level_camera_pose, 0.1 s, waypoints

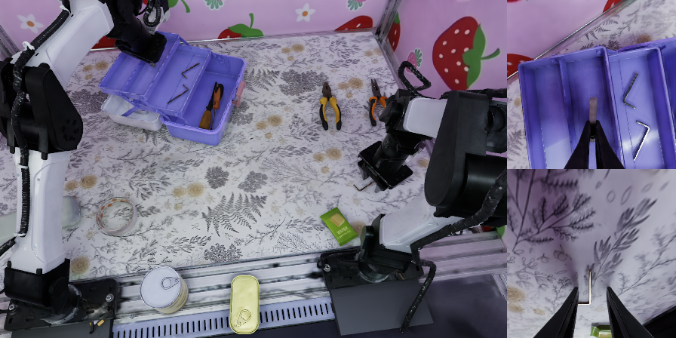R 285 680 359, 0 100 -1, 55 -1 -84, 38. L -247 564 653, 8 89 44, 91 11 -39, 6. Camera 697, 0 86 50, 100 0 0
R571670340500600499555499416038 L438641413508589544591511461006

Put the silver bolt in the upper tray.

R571670340501600499554499416038 L438639413508589545591511461000
